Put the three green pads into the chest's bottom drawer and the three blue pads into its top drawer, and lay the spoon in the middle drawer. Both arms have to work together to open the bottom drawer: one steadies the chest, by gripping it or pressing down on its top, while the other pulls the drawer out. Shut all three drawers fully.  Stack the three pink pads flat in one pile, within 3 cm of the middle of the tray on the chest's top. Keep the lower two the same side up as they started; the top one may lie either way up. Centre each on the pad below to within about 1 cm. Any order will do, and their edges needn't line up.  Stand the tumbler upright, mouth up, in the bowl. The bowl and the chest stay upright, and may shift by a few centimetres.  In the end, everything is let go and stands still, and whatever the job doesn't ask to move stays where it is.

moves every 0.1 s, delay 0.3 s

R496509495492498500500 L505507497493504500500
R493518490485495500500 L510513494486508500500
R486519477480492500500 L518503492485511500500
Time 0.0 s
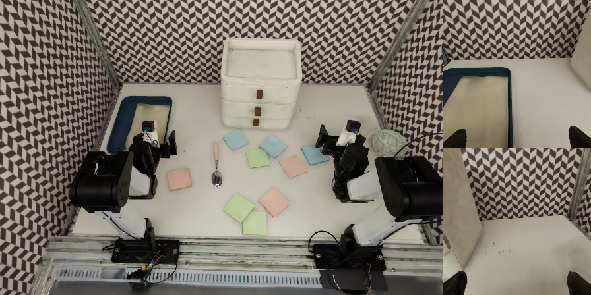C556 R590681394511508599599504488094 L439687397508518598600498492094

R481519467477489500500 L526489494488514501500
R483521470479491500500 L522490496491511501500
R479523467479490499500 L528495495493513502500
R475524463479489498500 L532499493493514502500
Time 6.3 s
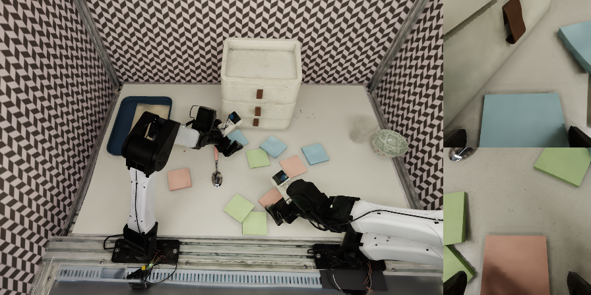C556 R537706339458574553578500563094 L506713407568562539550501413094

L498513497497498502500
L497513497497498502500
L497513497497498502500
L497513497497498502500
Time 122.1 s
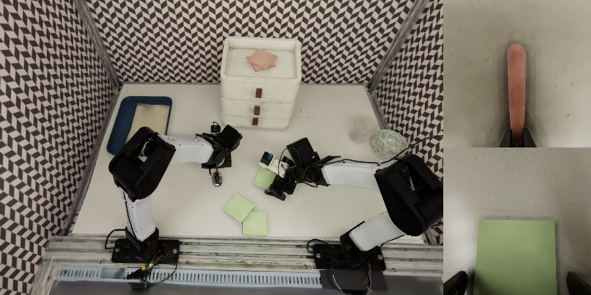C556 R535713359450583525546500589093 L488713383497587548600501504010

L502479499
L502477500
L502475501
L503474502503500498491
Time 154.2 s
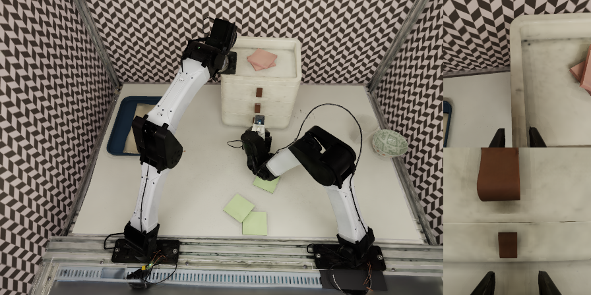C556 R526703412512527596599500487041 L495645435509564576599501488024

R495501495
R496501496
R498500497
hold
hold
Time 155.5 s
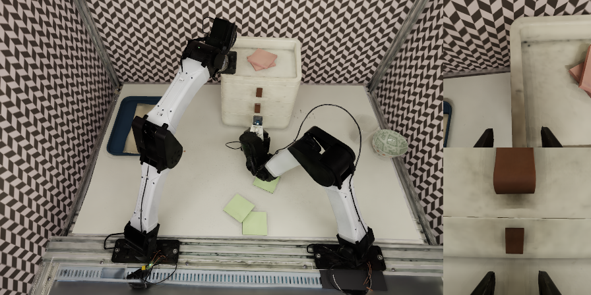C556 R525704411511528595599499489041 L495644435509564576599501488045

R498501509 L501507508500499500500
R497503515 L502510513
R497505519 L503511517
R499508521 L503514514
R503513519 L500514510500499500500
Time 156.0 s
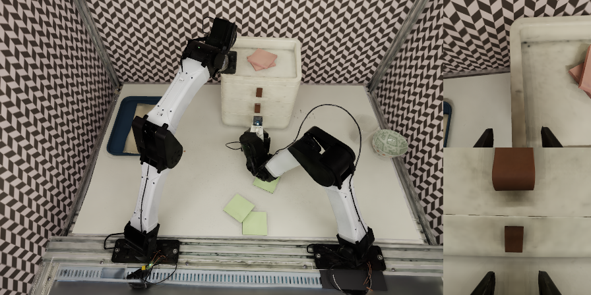C556 R525704411510528595599499490041 L495644435509563577599500488045

R505514518 L498512507
R504512515 L498508506
R503511513 L497499505
R503512512 L496498505503499499500
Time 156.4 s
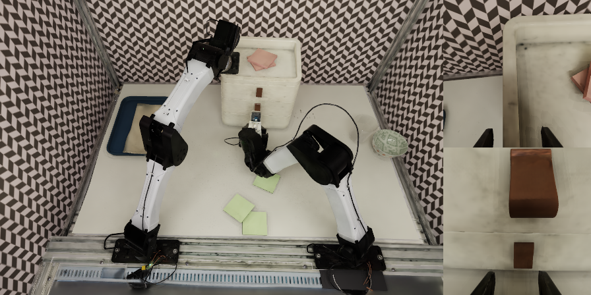C556 R523703416509527596600500490041 L497651439508565575599501488045

R504512513 L495501503
R504513514 L493503500500499500500
R504513511 L493503499
R504513508 L492503499
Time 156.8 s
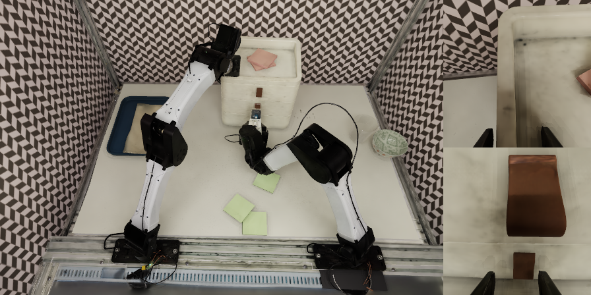C556 R523702418509526596600500491041 L498652441509563577599500488045

R504513506 L492503498
R504512506 L492503498
R504512506 L492503498
R504512506 L492503498
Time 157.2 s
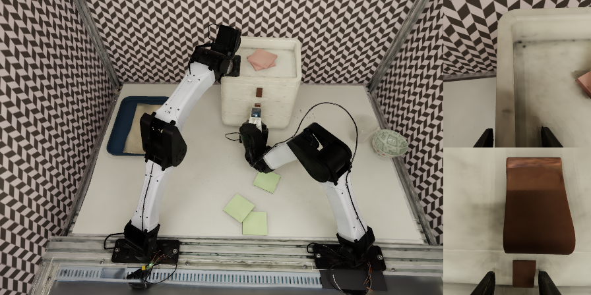C556 R523702419509526596600500491041 L498652441509563577599500488045

R504511505 L493503498
R502507503 L493503498
R500502502 L495503497
R499499501 L497503497
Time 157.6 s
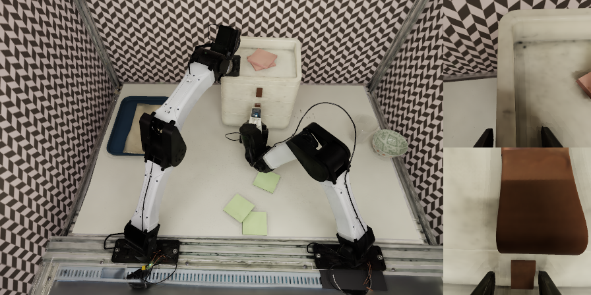C556 R524705421510528596599499490041 L498652441509562578599500488045

R499498501 L499503497
L500503498
L500503498
L500503498
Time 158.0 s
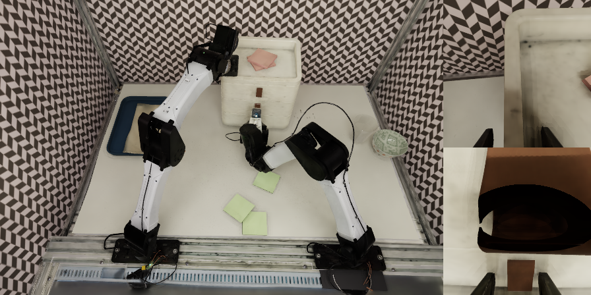C556 R524706421510528595599499490041 L497652441509563577599500489045

L500502498
L500503498
L500503498
L500502499
L500502499
L500502499
hold
R500500500500500501460 L500501500500500501460
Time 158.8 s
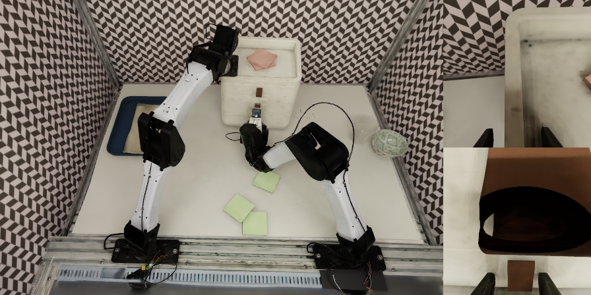C556 R524705421510528596599499490041 L497652441509563577599500489045

R500500500500500501460 L500501500500500501460
R499500500500499501481 L500502500500500501474
R498500499500499500481 L503503500499501500485
R498500499500499500481 L503503500499501500485
L503503500499501500485
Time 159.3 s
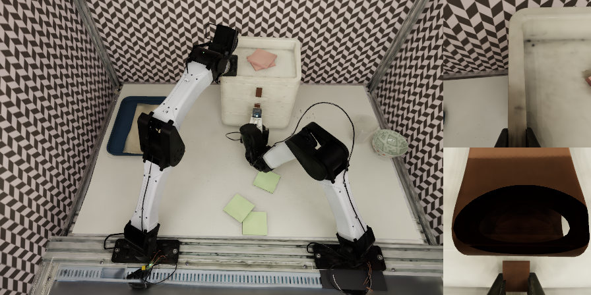C556 R525705421511528595599499489020 L496652441507563577600501490016

R500499485501501500490 L503501500
R501497470501502501490 L502501500
R502498471
R501499462 L501500501
R500499458 L502500501
R501499463499502498490
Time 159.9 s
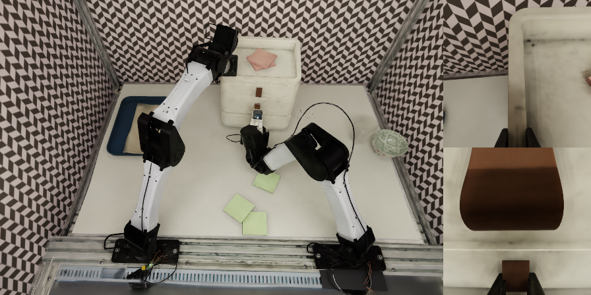C556 R525705417510527596599502489020 L496652441507563577600500490016

R501499460499502498490
R500500457
R500499462499502498490
R500500462499502498490
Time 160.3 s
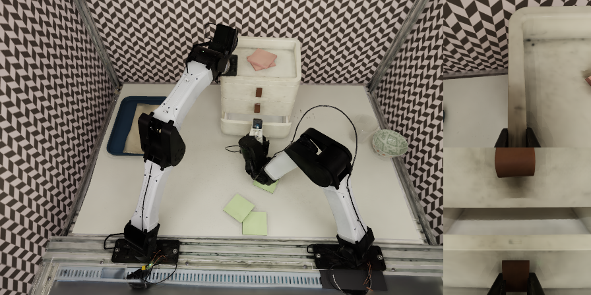C556 R524705408510527596599502489020 L496652441507564577600500490016

R500500464499501497490
R500500462499501497490
R501499470499501497490
R500499475
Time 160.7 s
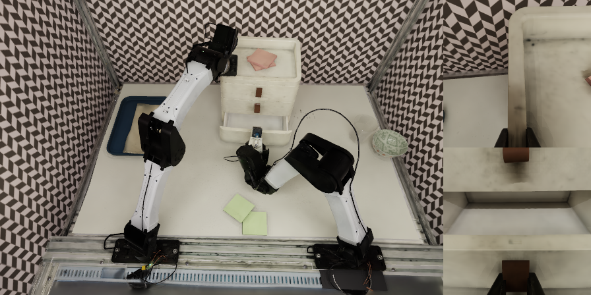C556 R523706399510527596599502489020 L496652441507564577599500490016

R500499477
R500499476
R500499477
R500499480
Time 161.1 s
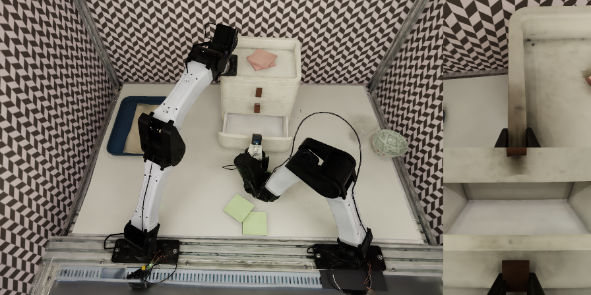C556 R522706392510527596599502489020 L496652441508564577599500490016

R501499481
R500499481
R500499480499499497490
R501499483
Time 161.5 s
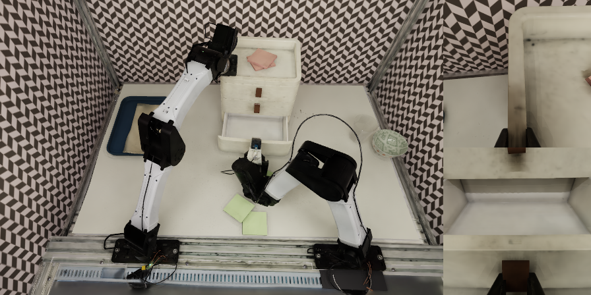C556 R521706388511527596599502488020 L496652441508564576599500489016

R501499486
R501499489
R501499490
R501499490
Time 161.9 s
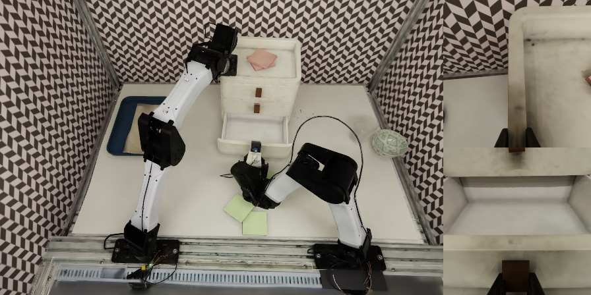C556 R521706386511527596599502488020 L496652441508564576599500489016

R501499490
R501499492
R501499495
R501499498
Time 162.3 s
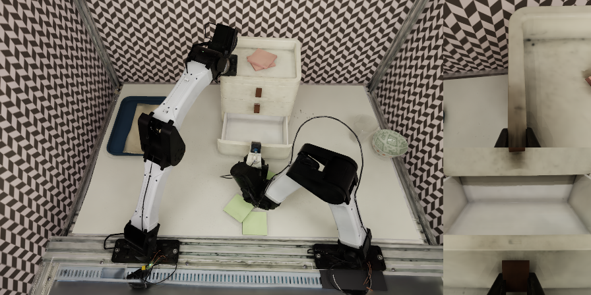C556 R521706384511527596599502488020 L496652441508564576599500489016

hold
hold
hold
hold
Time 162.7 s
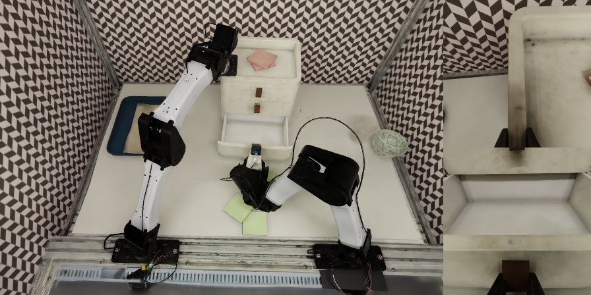C556 R521706383510527596599502489020 L496652441508564576599500490016

R501499501500500498526 L500501501500500500531
R501499501500500498526 L500500501500500500531
R500499501500500499522 L500500501500500500525
R500499502502502505500
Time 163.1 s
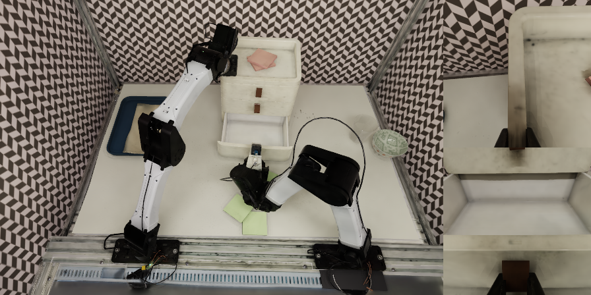C556 R521706383510528596599500489022 L496652441507564577599501490021

R500498502502502507500
R499498502502502508500
R500498502502502507500
R504499490498503503500 L496492490498501500500
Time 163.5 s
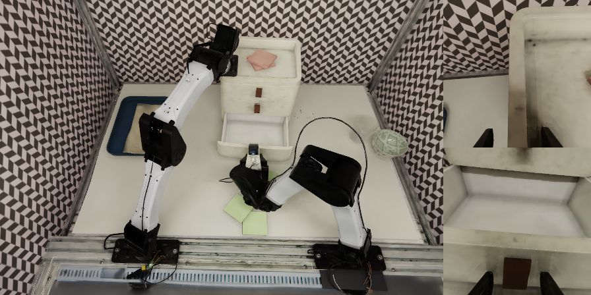C556 R521706382510528595599493491044 L496652441506563577600502491045

R509500478494504499500 L493485480496501501500
R519496471491504496500 L496473475498502500500
R531491471490506495500 L499461471501503498500
R544490475490507494500 L504461463503503497500
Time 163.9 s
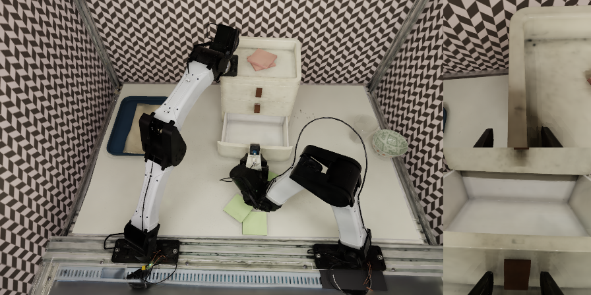C556 R521705381510530595600497490044 L496652440506564576600502491045

R550491478490508494500 L507462455504504496500
R548494479490507493500 L507463454505504495500
R546495482490506494500 L508473454504504495500
R545496484489506495500 L509480458503503495500
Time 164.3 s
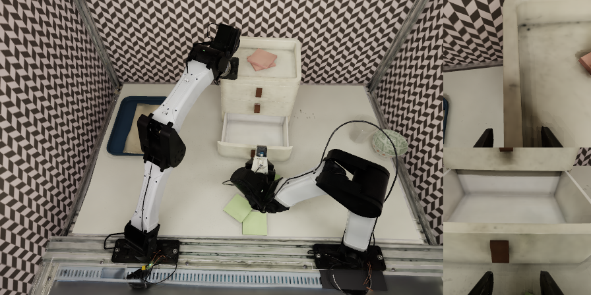C556 R526700374512536592599498488044 L496651434507568573599503487045

R546496484489505495500 L509480460505502494500
R535499489491505495500 L506468475509500492500
R536500489491504495500 L507466475510500491500
R537501489490504495500 L508468476510499490500
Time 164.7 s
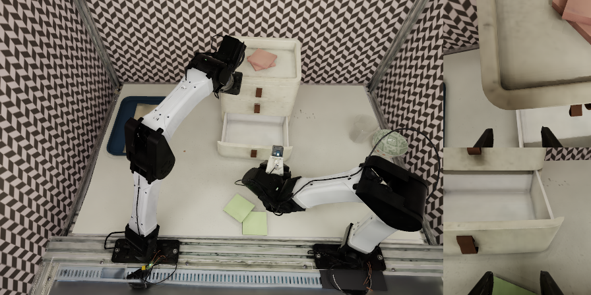C556 R539694367516544589599498483044 L499656416509576565598506479045

R544497488489504496500 L510476468508500491500
R533498491491503496500 L508472478509499491500
R533500490491503496500 L509474481510499491500
R535503489489502495500 L509477481510498490500
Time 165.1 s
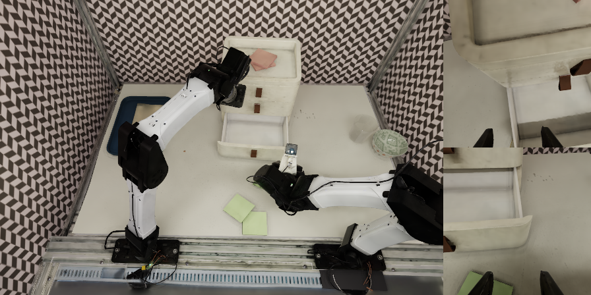C556 R547692365519548586598498480044 L502658407511578562597506475045

R542500489488503496500 L510485474508499491500
R532500491491502496500 L509477483509498491500
R531501491490501496500 L510478486509498491500
R533504491489500495500 L510481486509497491500
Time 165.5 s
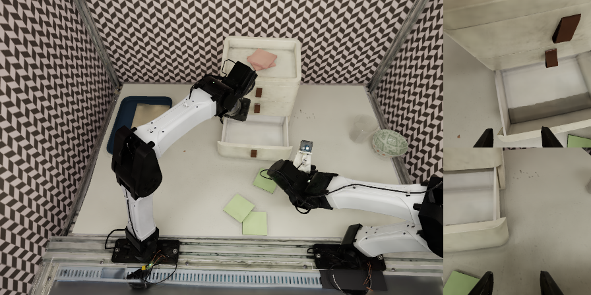C556 R557688363521554582597500475044 L505665395514581558595505470045

R539500491489501496500 L511490479507498492500
R529501492491500496500 L510484485508498491500
R527502492490499496500 L511484488508498491500
R530503493489499496500 L512486489508497490500
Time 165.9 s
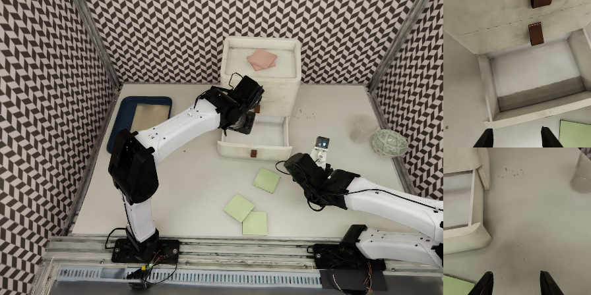C556 R565685362522558578596502472044 L509669388515582555594505467045

R537498494489500498500 L515492484506498491500
R526498494491499498500 L513486489507498491500
R524497494491498499500 L513487490506498491500
R525495495491498499500 L514492490506498491500
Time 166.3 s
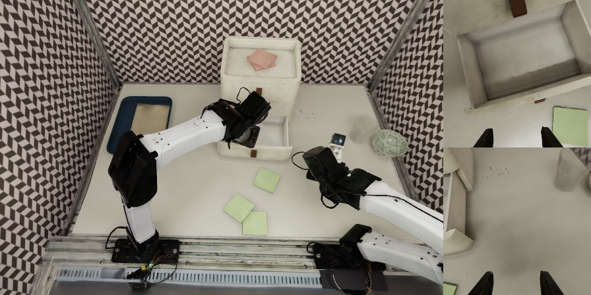C556 R577683361525562574594502466044 L513677379515585550593506463045

R534488497492500501500 L517501484504499492500
R522489498494498500500 L515495490505498492500
R520489498493497500500 L516496492504498492500
R523490497492497501500 L518501491503497492500
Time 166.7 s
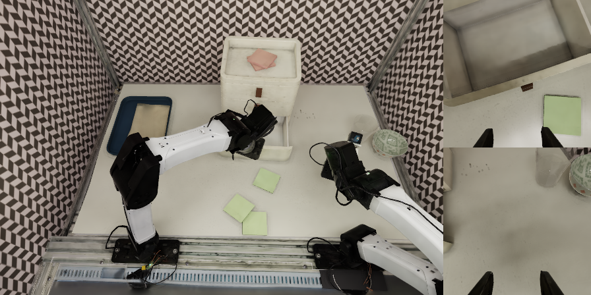C556 R588682359528567568592502461044 L516683372516587547591506459045

R534486497492500501500 L521512485501499494500
R522489498494498501500 L517508489501498494500
R518490497493496501500 L518509490501498494500
R521490496492496502500 L520509490501498493500
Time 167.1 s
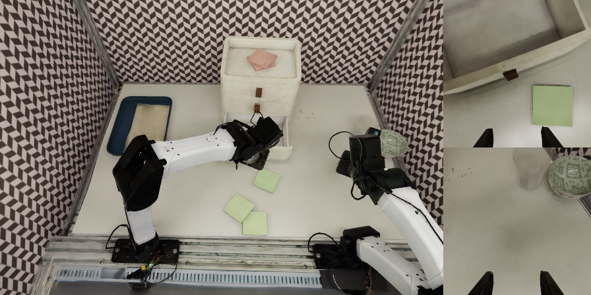C556 R599678358531571564589502455044 L520688365516588545590505457045

R531486495492500502500 L523512486500499494500
R522488497494498502500 L519509489500499494500
R514491497494496502500 L515504495501498493500
R511493496494496502500 L512499501502497492500
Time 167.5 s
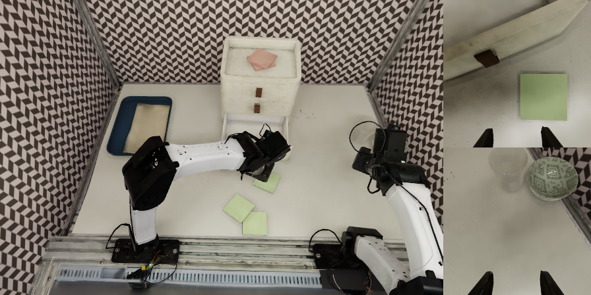C556 R609675357532574559587501451044 L523696359515590540589506454045

R513492497495497502500 L513498502502497492500
R512491497496498501500 L513499501502498493500
R509493498497497501500 L512498501502498494500
R507494498497498501500 L511496502503498494500
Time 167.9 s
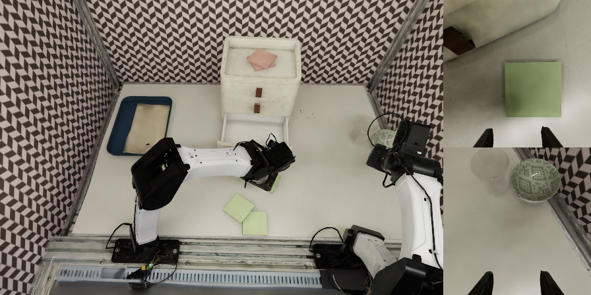C556 R614672356531577555587501450044 L525701356514592538588505454045

R507494498497498501500 L510494502503498493500
R507494499498498501500 L511493503503498493500
R507494499498498501500 L510493503503498493500
R507494499498499501500 L510493503503497493500
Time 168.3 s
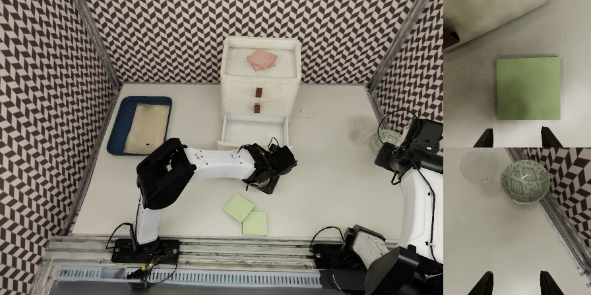C556 R618671355532579553586500449044 L526705355513592536588506453045

R504495500 L510492504503497493500
R501496500 L509490504503497493500
R499497500 L508489505503497493500
R500497500 L508487505504497493500
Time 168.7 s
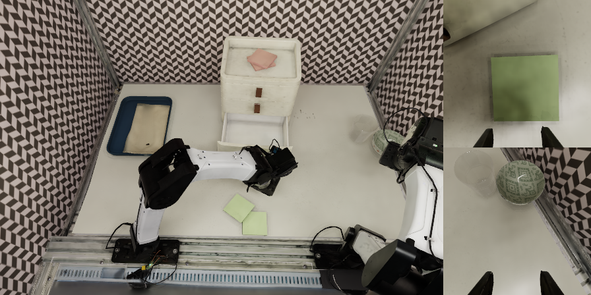C556 R620670355532579552585500448044 L527706354513593535588506452045

R500497500 L508487506504497493500
R500496500 L508487506504497493500
R500497500 L507488505504498494500
L505489504503498495500
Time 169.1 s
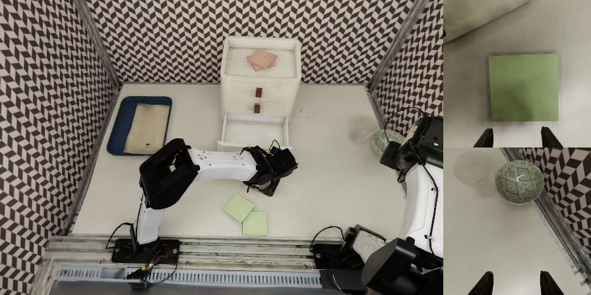C556 R621670355532580552585500448044 L527707354513593535588505452045

L502489503503499496500
L501489503503499497500
L500491503
L501494502
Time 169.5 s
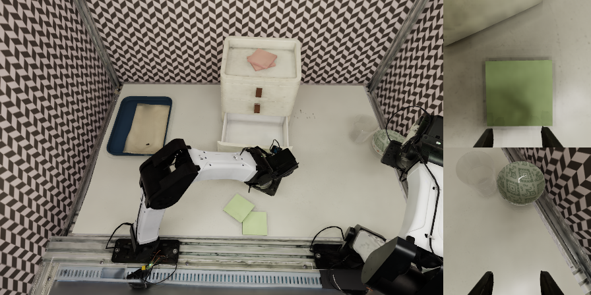C556 R620669355531580552586500449044 L529706355516592536589502454045

hold
hold
hold
hold
